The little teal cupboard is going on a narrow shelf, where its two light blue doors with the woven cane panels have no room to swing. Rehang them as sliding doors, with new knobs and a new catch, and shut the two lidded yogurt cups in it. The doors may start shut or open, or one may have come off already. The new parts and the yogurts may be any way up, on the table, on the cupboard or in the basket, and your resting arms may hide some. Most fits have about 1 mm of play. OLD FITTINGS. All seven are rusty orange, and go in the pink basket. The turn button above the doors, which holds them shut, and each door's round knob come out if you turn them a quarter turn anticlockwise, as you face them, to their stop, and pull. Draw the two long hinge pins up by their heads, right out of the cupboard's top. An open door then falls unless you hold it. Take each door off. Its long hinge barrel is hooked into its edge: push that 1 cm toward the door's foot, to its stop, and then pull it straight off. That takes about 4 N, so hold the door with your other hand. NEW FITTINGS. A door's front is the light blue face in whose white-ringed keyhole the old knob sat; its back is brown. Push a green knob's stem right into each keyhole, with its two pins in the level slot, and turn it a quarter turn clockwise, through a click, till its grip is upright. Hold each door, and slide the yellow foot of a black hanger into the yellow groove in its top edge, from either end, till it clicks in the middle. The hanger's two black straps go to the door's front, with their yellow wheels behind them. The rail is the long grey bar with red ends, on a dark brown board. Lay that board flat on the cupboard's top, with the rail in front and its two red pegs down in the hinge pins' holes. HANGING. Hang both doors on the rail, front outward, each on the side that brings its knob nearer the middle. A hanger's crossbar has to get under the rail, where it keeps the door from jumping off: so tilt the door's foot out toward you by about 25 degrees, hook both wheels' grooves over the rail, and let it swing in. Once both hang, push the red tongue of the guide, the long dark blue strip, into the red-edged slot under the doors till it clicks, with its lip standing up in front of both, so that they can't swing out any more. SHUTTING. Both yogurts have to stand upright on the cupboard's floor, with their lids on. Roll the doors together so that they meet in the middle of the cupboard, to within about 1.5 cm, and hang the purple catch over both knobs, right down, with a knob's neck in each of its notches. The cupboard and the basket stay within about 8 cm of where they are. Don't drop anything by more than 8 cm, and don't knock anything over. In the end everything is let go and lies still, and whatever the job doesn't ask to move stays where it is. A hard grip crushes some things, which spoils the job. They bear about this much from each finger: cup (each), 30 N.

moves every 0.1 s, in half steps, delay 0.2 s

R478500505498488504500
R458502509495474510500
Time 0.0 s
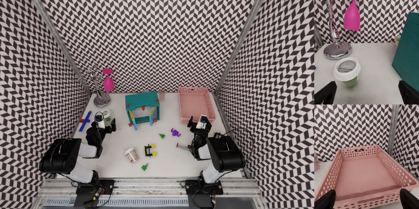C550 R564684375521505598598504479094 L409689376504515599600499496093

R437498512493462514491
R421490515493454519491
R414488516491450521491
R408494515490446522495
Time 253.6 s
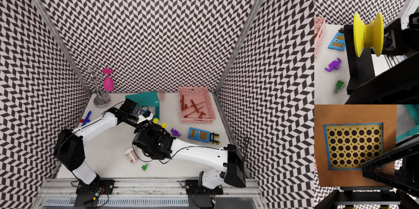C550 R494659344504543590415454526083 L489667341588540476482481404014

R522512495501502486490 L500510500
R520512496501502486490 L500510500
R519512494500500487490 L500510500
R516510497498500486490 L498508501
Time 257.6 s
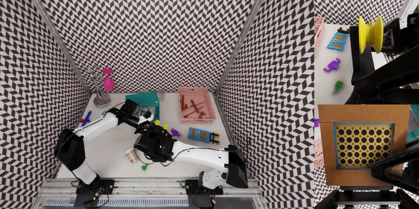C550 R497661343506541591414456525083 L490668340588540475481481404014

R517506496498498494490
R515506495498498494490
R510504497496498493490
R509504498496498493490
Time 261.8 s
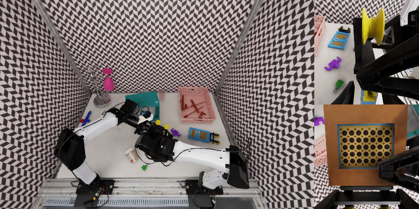C550 R498661343506540591414457525083 L490669341588541476482481404038

R503496500
R503496500
R503496500
R503496500
R503496500
R509508492495508507490 L476492500500500503500
R515520487489516515490 L453486498498502504500
R518532482481524521490 L435474511500502503500
R516544479477528525490 L423466524502498499500
R510546481479524518490 L441474517
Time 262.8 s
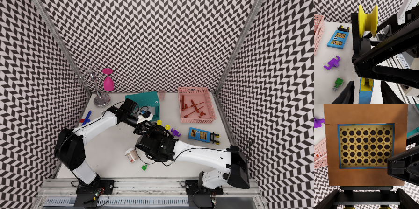C550 R499660343508542590417453529083 L487667341587542475482480404038

R513552478476526518490 L441486508497488503500
R515552477474528522490 L437492506497474505500
R515554474471532528490 L430486510498462507500
R518558472469534529490 L425482514502452509500
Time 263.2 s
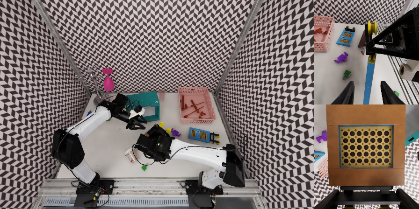C550 R501664340512551585428446543083 L478662346589542480487482402038

R518560469468534527490 L430484520505448509500
R519562470468536527490 L433496523502446512500
R521560472467536529490 L431502530500444513500
R518558472468536530490 L431502533500444513500
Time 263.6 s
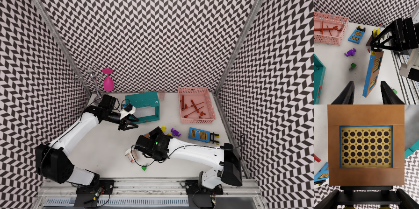C550 R502670337514563576443442559083 L467657346590543500507485401038

R519558470468536530490 L428502533502442512500
R520560467467536529490 L427502531502442512500
R523562465465536530490 L425500532503442510500
R524562464465536530490 L424498534503440510500
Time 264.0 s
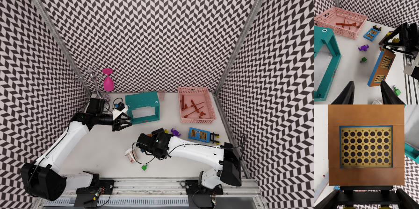C550 R503676334513575565464442573083 L458654348586547523532488406038

R523558462465536530490 L422500535503440510500
R518556463466536531490 L419500535503440510500
R514556464465536533490 L418498536503440510500
R514558464466536534490 L416498535505438512500
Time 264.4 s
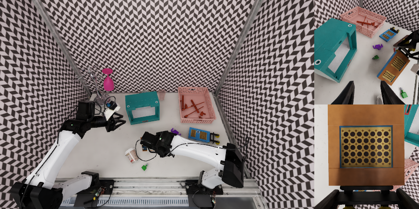C550 R506682331511585552485450585083 L448651350575548545555492417038

R511556464466534534490 L424496531506442510500
R509554464466534534490 L427494528505446509500
R506552464466534534490 L443500525505460506500
R504552465465534536490 L457508524502472506500
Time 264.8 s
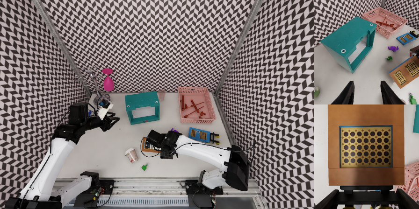C550 R509689327504592539507461592083 L439648352560550563573497432038

R504552462466532537490 L472510519501482504500
R503550463466532537490 L479510518503486503500
R501548465466532537490 L480510517503488503500
R497546469467532539490 L482510516503488503500
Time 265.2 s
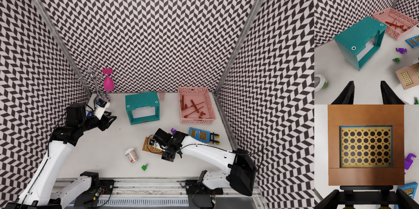C550 R511695324495596527528475593083 L435647353553550568579498439038

R495558473472526532490 L485508513501490502500
R493566477477520528490 L491504508501494502500
R490552482483512520490 L494498505
R488546486488506513490
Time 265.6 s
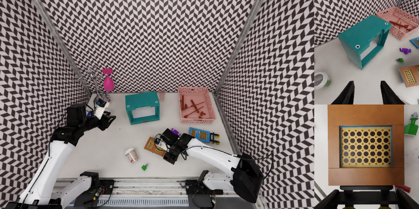C550 R514701322484597518544490589083 L433648355550551570582499443038

R485540492492502512490
R489546491491502508490
R494542487490502503490
R497538487488502502490
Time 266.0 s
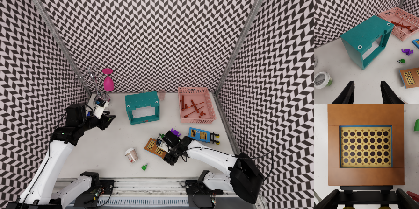C550 R513707321479596517548495588083 L433648355549550572583500444038

R498534486490502503490
R501538483488500502490
R504540480487500500490
R503538482486500499490
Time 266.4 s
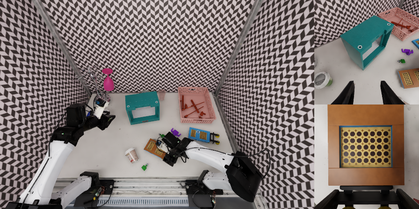C550 R513710321479596517548495588083 L433648355549550572583500444038

R503538482487500500490
R503532482489500499490
R504528480489502499490
R506524479489502499490
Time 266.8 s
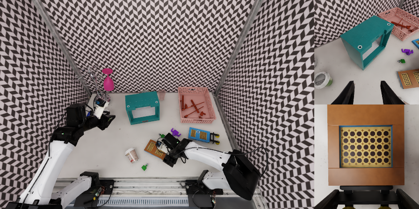C550 R513713321479596516548495588083 L433648355549550572583500444038

R506524479489500499490
R507524478487500498490
R507524478487500498490
R507520481487500498490
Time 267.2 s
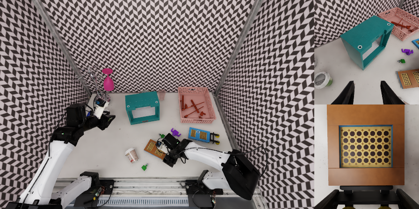C550 R512714321479596517548495587083 L433648355549550572583500444038

R505514485492500499490
R502506490
R502502496
hold
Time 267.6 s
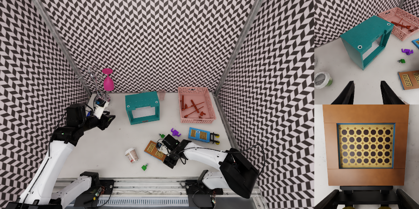C550 R513716319480597513548499588083 L433648355549550572583500444038

hold
hold
R501498502500500500514
R500498500500500500512
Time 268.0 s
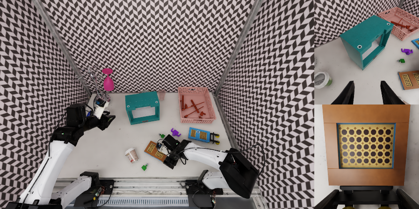C550 R513716319479597512548500588083 L433648355549550571583500444038

R500498500500500500511
hold
hold
hold
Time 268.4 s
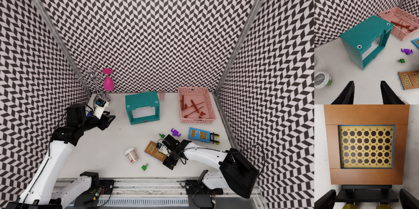C550 R513716319479597512548500588093 L433648355549550571583500444038

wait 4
R510478494497500497500 L478500495500506500500
R522456486495500494500 L457502490501510502500
R521436487 L433500492501508502500
R518430490 L433500492501508502500
R518436487 L432498495502506499500
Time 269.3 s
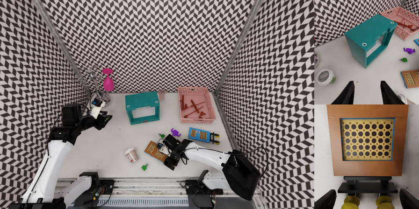C550 R515713317481598510549500587093 L426649355548551572584500445038

R518458484495498494500 L459500493502508499500
R498452491495504497500 L489500491502510499500
R475442498494510502500 L512498490502512499500
R464442504497512505500 L515496490502510499500
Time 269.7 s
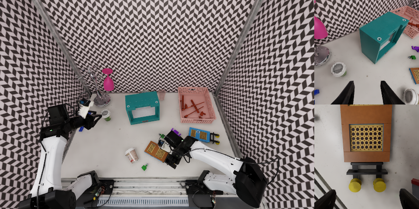C550 R516703317481598510549500587093 L413649356545551574585500448038

R443460501492516506496 L512496492500508500500
R432482495486518502500 L512496495
R421492494483520501500 L510496497
R412490499485522505500 L507500496
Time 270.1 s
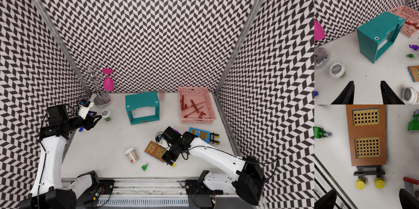C550 R510695318478597511554503584091 L414648355547550572584500445038

R408486500485522507500 L506502498
R409484501487522506500 L504502499
R406486501485522507493
R408488500484522506493
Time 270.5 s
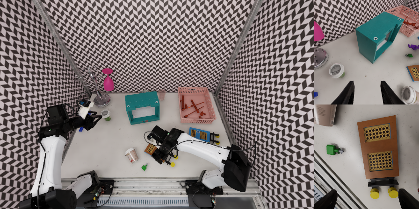C550 R497694318478598505561509579090 L414648355548550572583500444038

R414490497484520503500
R412490496484520503500
R414490495486518502500
R420492495486516502500
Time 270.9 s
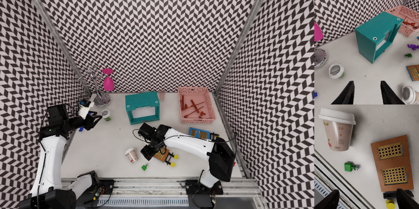C550 R483691319476597501568516571083 L415648355549550572583500444038

R442496494490512501500
R455498494490510501495
R461500494492508499495
R455498496493508501500
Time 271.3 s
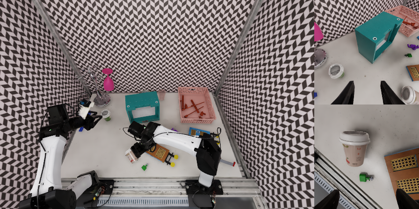C550 R471689320474596498573521565082 L415648355549550571583500444038

R458502497494506500500
R466504495494504500500
R472504495
R475504495496502501500
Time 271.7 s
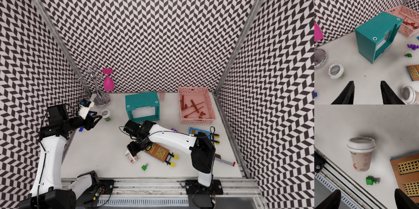C550 R466688321473596497575523561079 L415648355549550571583500444038

R474504494
R472504495
R472504495497500500500
R479506494
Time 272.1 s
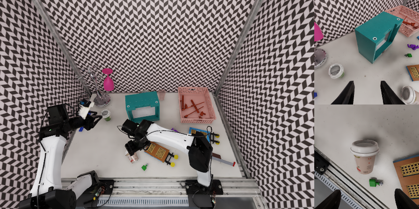C550 R463688321472596496576525560079 L415648355549550571583500444038

R486508493
R491510492
R489508493
R489508493
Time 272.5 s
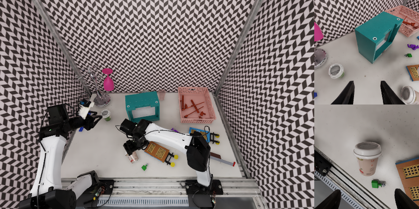C550 R462687321472596496577525559079 L415648355549550571583500444038

R489508493
R490508495
R495506497
hold
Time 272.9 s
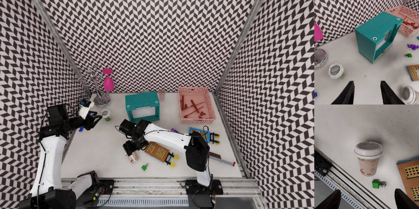C550 R461688321472596495577525559079 L415648355549550571583500444038

hold
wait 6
R493516498498502501500
R489532496
R486552496
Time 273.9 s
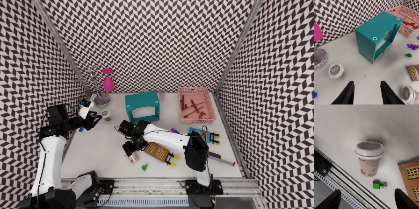C550 R460689320472596495576525559079 L415648355549550571583500444038

R489572493496500495500
R492578494495500494500
R492574494496500495500
R495566494
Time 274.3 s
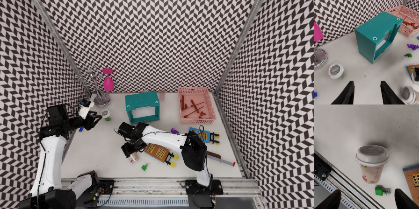C550 R457694320471596495576526559079 L415648355549550571583500444038

R495558494
R498544494
R499542496
R500540494
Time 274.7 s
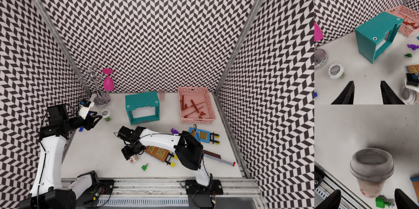C550 R456703320472596494576526559079 L415648355549550571583500444038

R503542495
R505540493498500494500
R508538494498500494500
R508536494498500494500
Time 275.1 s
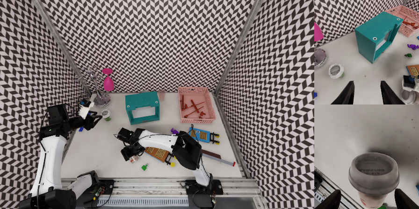C550 R454706320471595494576527559079 L415648355549550572583500444038

R510536494498502494500
R512538492498502494500
R513536494496500493500
R513528494498500494500
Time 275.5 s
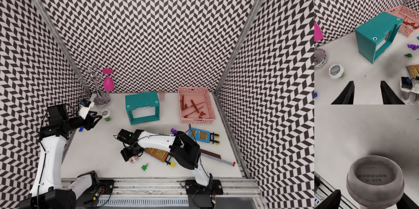C550 R453709320471595494576527559079 L415648355549550572583500444038

R513522494498500494500
R513518494
R513518494498500494500
R513518494498500494500
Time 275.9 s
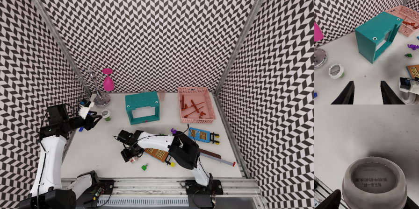C550 R453710319471596494577527558079 L415648355549550572583500444038

R513516494
R510512497
R506508498
hold
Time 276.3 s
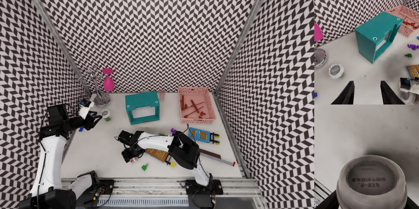C550 R454712319473596493577526558079 L415648355549550572583500444038

hold
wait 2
R503500500500500500495
R502500499500500500495
R500500500500500500495
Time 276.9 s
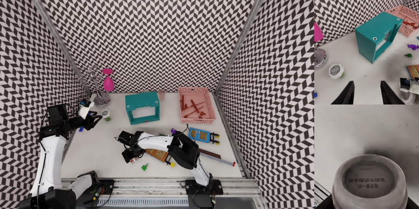C550 R455713319473596493577526558078 L415648355549550572583500444038

R498496501500500500495
R498496501500500500495
R498496501501500502495
R498496501501500502495
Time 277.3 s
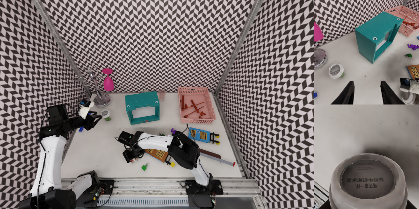C550 R455713318474596493577525558070 L415648355549550572583500444038

R498496501500500500495
R498496501500500500495
R498496501500500500495
R497496503501500502495
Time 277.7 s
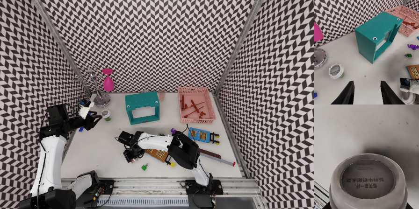C550 R455713318474596493577525558063 L415648355549550572583500444038

R497496503501500502495
R497496503501500502495
R497496503501500502495
R497496503501500502495
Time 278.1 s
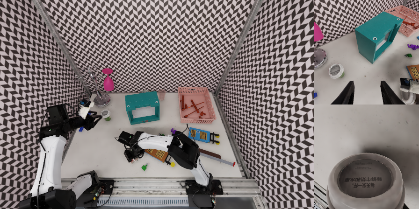C550 R455713318474596493577525558057 L415648355549550572583500444038

R497496503501500502495
R497496503501500502495
R497496503501500502495
R497496503501500502495
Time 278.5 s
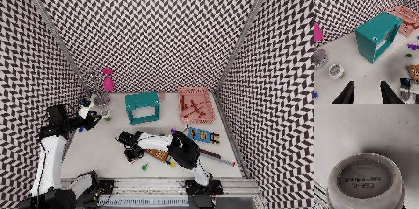C550 R455713318474596493577525558052 L415648355549550572583500444038

R497496503501500502495
R497496503501500502508
R497496503
R496498501
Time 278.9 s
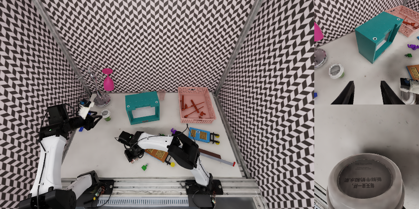C550 R455713318474596493577525558051 L415648355549550572583500444038

R497498500
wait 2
R503474500502500499500
R507448499500500497500
R510424515509506498500
R516410531517512501500
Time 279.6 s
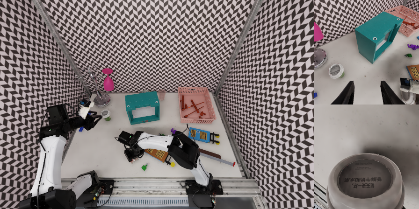C550 R455712319474596493577525558051 L415648355549550572583500444038

R523426551529520504500
R526444570539528506500
R529464583545532506500
R536482588549534505500
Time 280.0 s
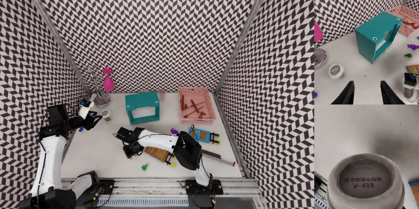C550 R455702323472596502579521557051 L415648355549550572583500444038

R538488591549536505500
R536480598551536507500
R532470602553538510500
R530466603554538511500
